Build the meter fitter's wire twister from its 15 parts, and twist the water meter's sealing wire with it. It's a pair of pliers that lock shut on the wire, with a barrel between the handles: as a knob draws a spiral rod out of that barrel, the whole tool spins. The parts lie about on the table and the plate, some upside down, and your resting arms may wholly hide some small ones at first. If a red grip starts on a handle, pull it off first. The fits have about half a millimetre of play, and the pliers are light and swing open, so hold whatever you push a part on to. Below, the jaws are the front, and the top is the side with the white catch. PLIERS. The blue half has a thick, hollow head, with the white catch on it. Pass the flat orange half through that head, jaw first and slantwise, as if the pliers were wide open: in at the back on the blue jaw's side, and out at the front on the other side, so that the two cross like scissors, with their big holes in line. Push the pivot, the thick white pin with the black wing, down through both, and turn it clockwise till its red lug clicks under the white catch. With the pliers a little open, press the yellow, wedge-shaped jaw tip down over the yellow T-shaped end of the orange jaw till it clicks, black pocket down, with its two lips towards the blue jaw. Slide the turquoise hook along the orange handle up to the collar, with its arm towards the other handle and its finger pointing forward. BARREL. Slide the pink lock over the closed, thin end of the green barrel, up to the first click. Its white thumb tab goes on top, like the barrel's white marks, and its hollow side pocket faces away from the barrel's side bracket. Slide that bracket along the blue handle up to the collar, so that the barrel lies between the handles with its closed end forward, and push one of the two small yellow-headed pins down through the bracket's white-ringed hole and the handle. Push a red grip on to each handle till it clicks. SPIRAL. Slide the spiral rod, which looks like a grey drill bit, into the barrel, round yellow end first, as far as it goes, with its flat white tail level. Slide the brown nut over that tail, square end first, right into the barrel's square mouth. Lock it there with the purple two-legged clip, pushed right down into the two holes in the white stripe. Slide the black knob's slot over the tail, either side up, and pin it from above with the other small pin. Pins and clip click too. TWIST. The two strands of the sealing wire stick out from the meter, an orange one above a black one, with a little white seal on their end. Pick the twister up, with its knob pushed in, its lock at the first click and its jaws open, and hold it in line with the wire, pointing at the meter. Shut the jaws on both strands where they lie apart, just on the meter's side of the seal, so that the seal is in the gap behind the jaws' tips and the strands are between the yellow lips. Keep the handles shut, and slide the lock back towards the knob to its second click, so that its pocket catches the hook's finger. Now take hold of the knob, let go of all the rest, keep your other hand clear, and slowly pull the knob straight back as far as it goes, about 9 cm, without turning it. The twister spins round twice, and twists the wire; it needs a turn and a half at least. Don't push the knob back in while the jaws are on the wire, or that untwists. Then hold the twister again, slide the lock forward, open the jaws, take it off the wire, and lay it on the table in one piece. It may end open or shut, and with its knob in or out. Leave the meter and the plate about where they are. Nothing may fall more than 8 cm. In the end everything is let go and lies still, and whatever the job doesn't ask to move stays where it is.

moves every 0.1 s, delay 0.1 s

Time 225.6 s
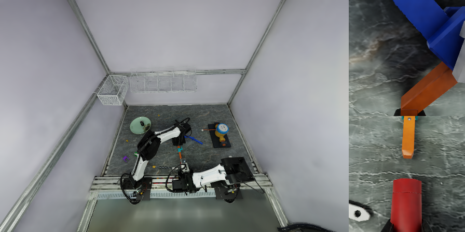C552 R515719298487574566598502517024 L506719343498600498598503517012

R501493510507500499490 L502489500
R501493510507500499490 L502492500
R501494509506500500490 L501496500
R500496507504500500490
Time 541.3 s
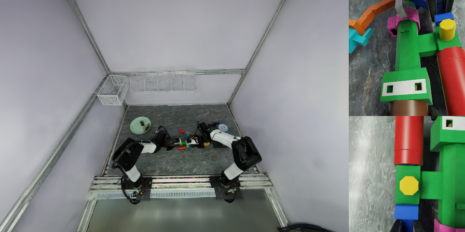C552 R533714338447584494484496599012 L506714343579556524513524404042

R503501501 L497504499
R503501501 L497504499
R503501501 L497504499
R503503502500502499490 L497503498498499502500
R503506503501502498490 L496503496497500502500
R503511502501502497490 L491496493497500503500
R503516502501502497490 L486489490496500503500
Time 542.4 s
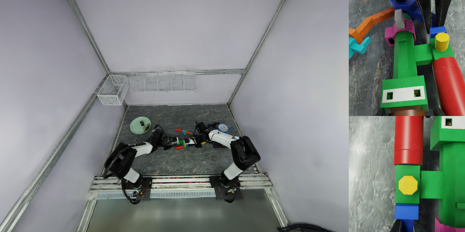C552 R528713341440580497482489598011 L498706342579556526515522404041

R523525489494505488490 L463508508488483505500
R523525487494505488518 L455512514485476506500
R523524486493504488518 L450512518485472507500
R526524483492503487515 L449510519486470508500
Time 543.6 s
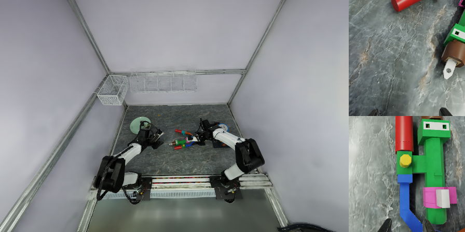C552 R535707343441581501486488598028 L468708348554572544568493427051

R518512482493500489500 L441509500488466507500
R518511483493500489500 L441508497488466507500
R518511482493500489500 L442508495488466507500
R518511483493501489500 L443509492488467507500
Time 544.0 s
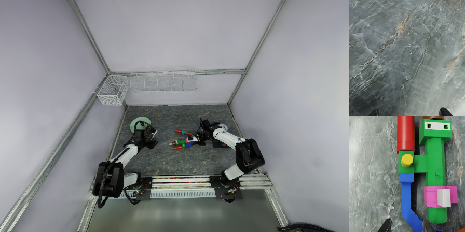C552 R535707343442582500485489598028 L456709348541577548585488448051

R516510484493501491500 L443509489488466507500
R513509486494501492500 L443509486488466507500
R510508488494500494500 L443508484488466507500
R506506490496500496500 L444507481488466507500
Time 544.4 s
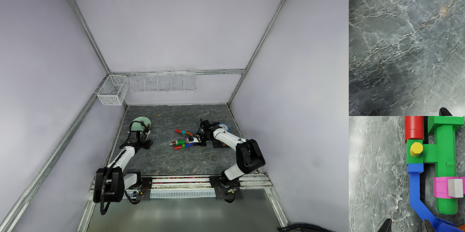C552 R538709340448585498485493599028 L444710345527582550595485473051

R503504493497500498500 L445507478488466506500
R501503496 L447507475488467506500
R499501498 L448507473488467506500
L450507470488467507500
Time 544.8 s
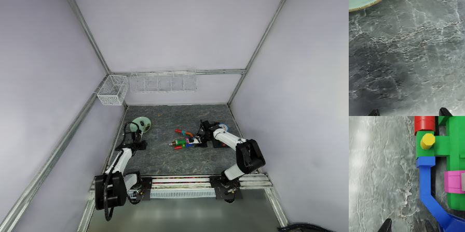C552 R539710339450586496485496599028 L433710341514586548599484500051

L451506468487466507500
L453506465487466507500
L454505463488466506500
L455504461488466507500
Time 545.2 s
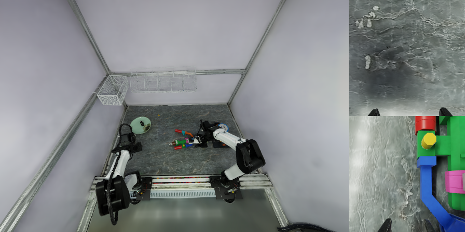C552 R539710339450586496485496599028 L424710334501590543595485527051

L457504459488466507500
L461504457487467507500
L464504457488469506500
L469504463489474506500
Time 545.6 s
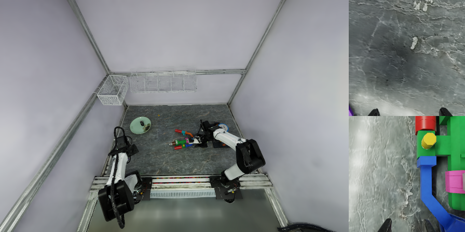C552 R539710339450586496485496599028 L415710325490593536583488554051

L473504465489477506500
L476503468490479506500
L477502469490480507500
L478502471491482507500
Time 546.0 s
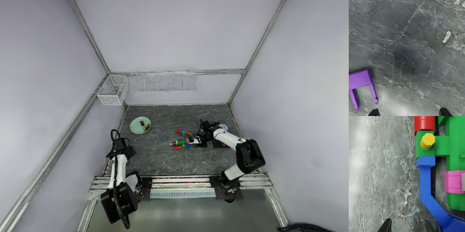C552 R539710339450586496485495599028 L413710321486594532576490564051

L479502473491484506500
L480502475492486506500
L481501476492486506500
L481500477492487507500
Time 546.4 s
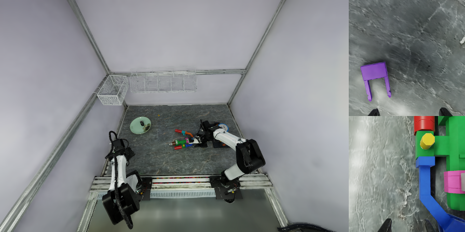C552 R539710339450586496485495599028 L411710318483594529571491570051

L481500476492486507500
L482500478493488507500
L483500480493489507500
L485501481493491506500
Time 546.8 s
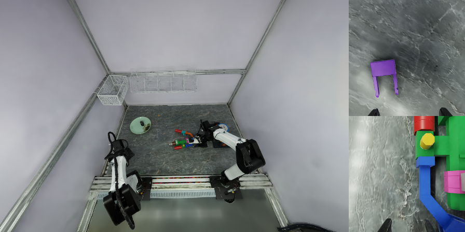C552 R539710339450586496485496599028 L410710317481594528567492573051

L485502482492491506500
L485502482493492506500
L485502483493492506500
L487501485493493505500
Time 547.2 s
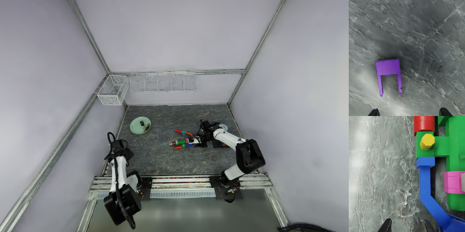C552 R539710339449586496485496599028 L408710315480595525565494576051

L491500489495495505500
L493500493496497504500
L495499496498498503500
L497499499
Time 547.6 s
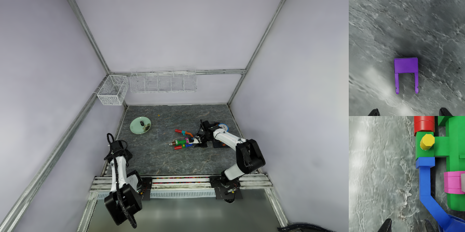C552 R539710339449586496485496599028 L406711312475595520562500578051

hold
hold
hold
hold
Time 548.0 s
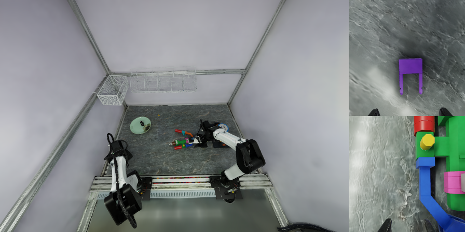C552 R539710339449586496485496599028 L406711312474595519562501579051

L500499502
hold
L500499502
L500499502
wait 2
L498503505502500500500
L496507508504499501500
L495514510504499501500
L497520508503499501500
L498521506
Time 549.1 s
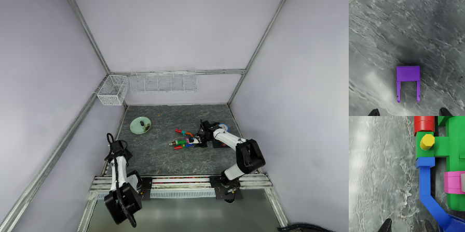C552 R539710339449586496485496599028 L405714314473594521561500580051

L498514506
L497510505
L497509504
L499512502500500500500
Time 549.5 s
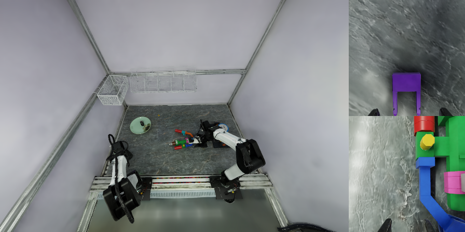C552 R539710339449586496485496599028 L404717315473594522560499580051

L499512500
L500512499
L500512498499500499500
L501510497
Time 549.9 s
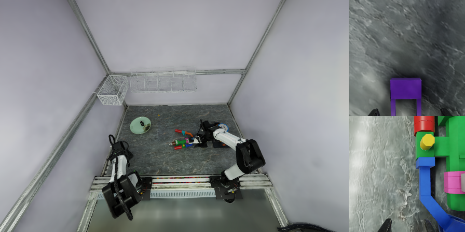C552 R539710339449586496485496599028 L404720315473594521560499580051

L501508498
L501505498
L502505498
L502505498
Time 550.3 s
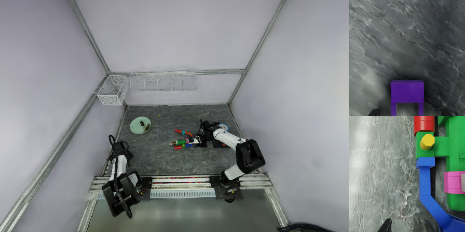C552 R539710339449586496485496599028 L404720315473594521559499581051

L502505498
L502504498
L502503499
hold
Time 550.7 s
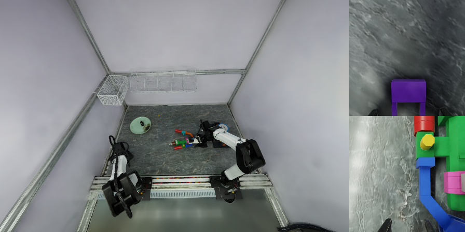C552 R539710339449586496485496599028 L404721315474594520560499580051

hold
hold
hold
R501498500497504501500 L500500500499500500460
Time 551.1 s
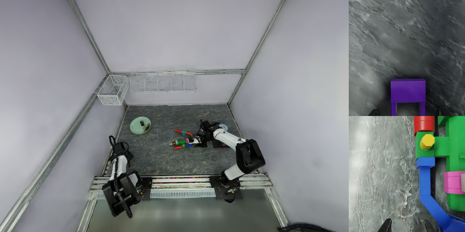C552 R539710339449586496485496599028 L404722315474594521560499580051

R502495500493508502500 L500500500499500500460
R503490501489514503500 L501491498499500500468
R505486503486519503500 L502482495498500499474
R504482506485522503500 L501470502499504502474
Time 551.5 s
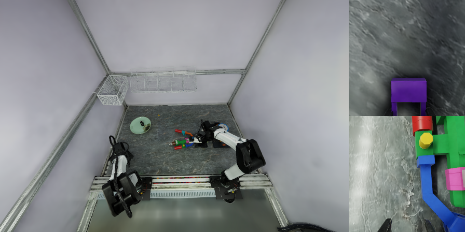C552 R541709338448585494496504600028 L405721314475595519560500580027

R503479508485523504500 L498459513502507505474
R502478508485523504500 L498464525504513508490
R503478507484523505500 L500473532504518511490
R502477508484523505517 L503481534504520512490
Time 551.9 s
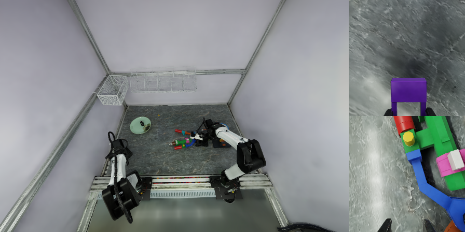C552 R542705340444583494518519596028 L405712319473593525568500573027

R501477508484522505517 L503482538505521514490
R500477508484522505509 L504478542508520515490
R500478507483522505500 L505476545510520515490
R499479507483521505500 L507474546511520515490
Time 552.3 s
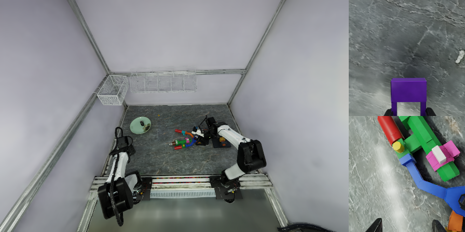C552 R543701341440580494537535586045 L410711328472590534584506555027

R499479508482521505500 L509474546512520515490
R497479508482521505500 L513473546513520515490
R497481509481521505500 L516472546514520515490
R495483508479520505500 L520472545514520515490
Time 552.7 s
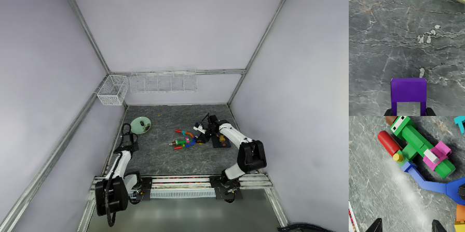C552 R543695343436576494552549570045 L416709338472584546593513534027

R495484509479520505500 L522472544514519514490
R493484510479519505500 L526473542515519514490
R492484510479519505500 L528472541515519513490
R491484511478518506500 L532472539516519513490
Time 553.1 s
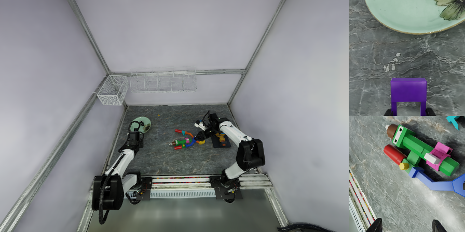C552 R541692344432573492561563548045 L425706348475577559597521513027

R490485511478517506500 L534473537516518512490
R492488509484513504500 L524476529514512509490
R491489509484512504500 L525476526514511508490
R490488510483512504500 L528477525515512508490
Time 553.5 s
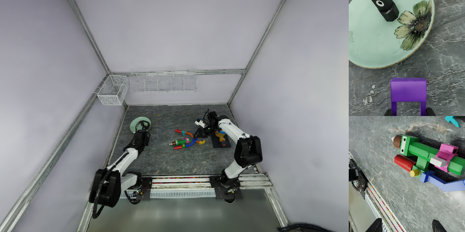C552 R539690346428569489565572525045 L435703355481570569595530497027

R490489510486510504500 L526479522513511507490
R489490510485510503500 L529480520513511507490
R487489509484510503500 L533481518514512507490
R488490509486508503500 L531482516513511506490
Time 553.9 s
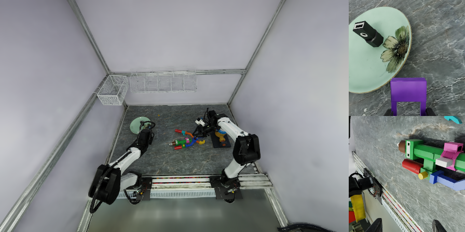C552 R537688349425565487565576506045 L445701359487563577592537485027

R485491508485508504500 L533482514513511506490
R484491507483508504500 L535480513514511506490
R485491508485507503500 L534481511513510505490
R483491509485507503500 L536482509514511504490
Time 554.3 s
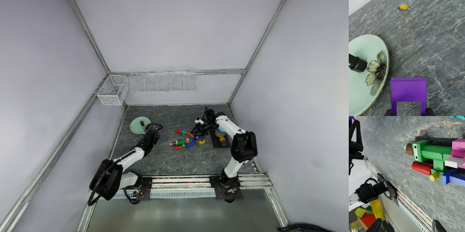C552 R533686351423561484563577488045 L457700361496557582586544473027

R482490508484508503500 L538481507514511504490
R483491507485507503500 L536482506514510504490
R483492508484507502500 L539481504514511503490
R482493510484507502500 L539481502515511503490
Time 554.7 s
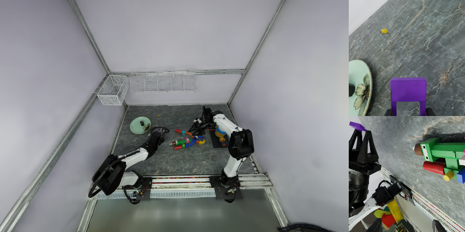C552 R529685352421558481561574472045 L469699361505551586578552465027

R483493510485506502500 L539481500514510502490
R480497507488505502500 L540481497514510502490
R478500505491504502500 L540480495515510501490
R476502505494503502500 L540480493514510501490
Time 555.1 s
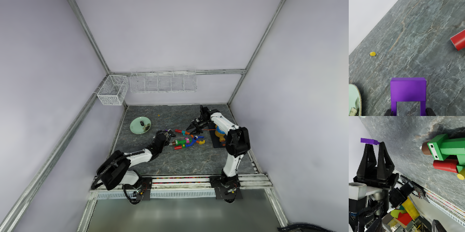C552 R524685354419555478559569458045 L482698358515544588569559458027

R479504504497501503500 L538482491514510500490
R483506504 L534482490513509499490
R487507502 L530483491512507499490
R489508501 L525483493510505498490
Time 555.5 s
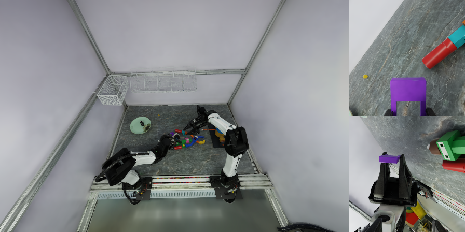C552 R519685354418553478557569455045 L493698353525538589560566454027

R490506500501499501500 L520483495509504497490
R493504501 L516484496508503496490
R495502502 L514485497507502496490
R497502502 L512488497506502496490
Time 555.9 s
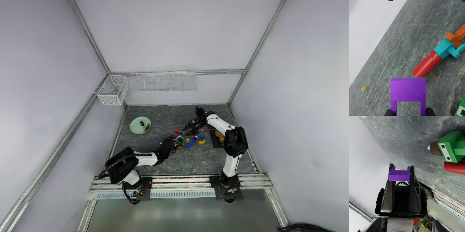C552 R518687353418553477557568455045 L498697351530535589557568454027

R497502501 L511489496505501497490
R497502501 L510490496504501497490
R497502500 L510490496504501496490
R498502499 L510490497504501496490
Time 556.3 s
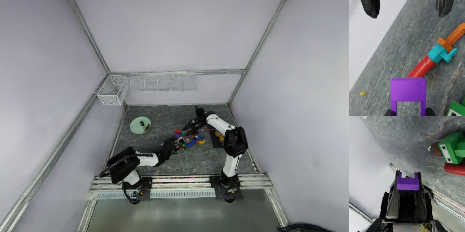C552 R517687353418553478557569455045 L500698349532534588554570453027

R499502499 L508490499504501496490
L506489500504500496490
L504488501504499495490
L504489501503499495490
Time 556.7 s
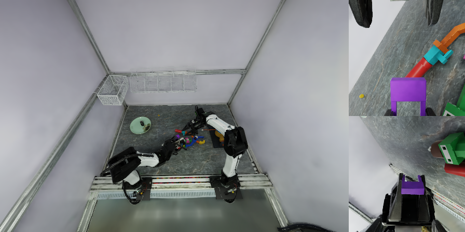C552 R517687353418553478557569456045 L501698348533534588553570453027

L504489501503499495490
L504490501503499495490
L503491501503499496490
L502493501502499497490
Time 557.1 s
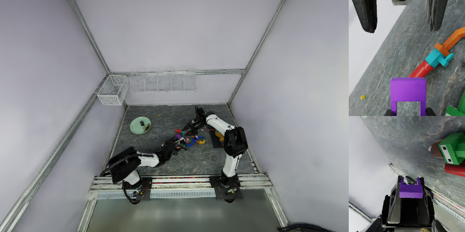C552 R517687353418553478557569456045 L502697348533531589555570455027

L501495501
L501498500
L501498500
hold
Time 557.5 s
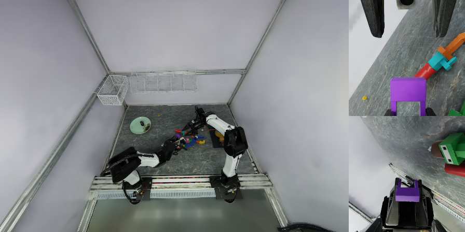C552 R517687353418553478557570456045 L502696349533530589556570456027

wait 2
R497502501
R493503502501500500500
R490506501
R490506500
R491506501
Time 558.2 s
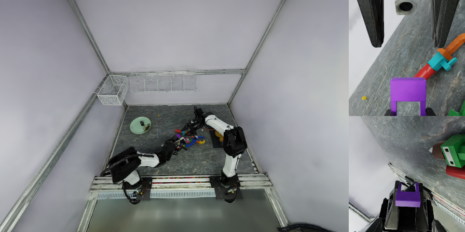C552 R515689353418553477557570458045 L502696349533530589557570456027

R492505502
R495503503
R496504502
R496504500
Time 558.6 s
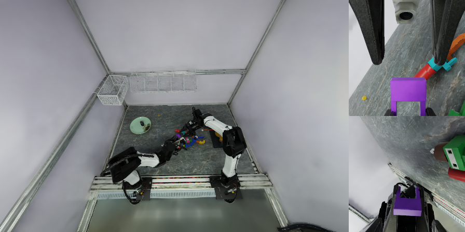C552 R513690352418552477557571458045 L502696349533530589557570456027

R496505499
R497502500
R498499503
R500497504
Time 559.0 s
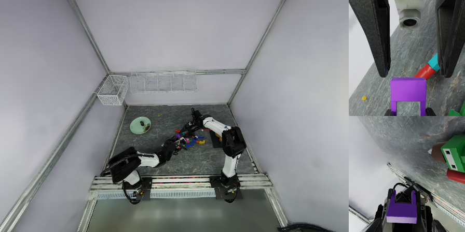C552 R512692351418552476557570457045 L502696349533530589557570456027

R500497504
R501498503
R501498503
R501498503
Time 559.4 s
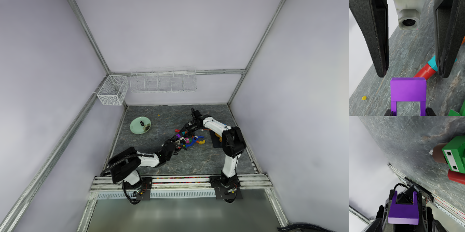C552 R511692351418552477557570456045 L502696349533530589556570456027

R501498502
R501498502
R501498502
R501498501
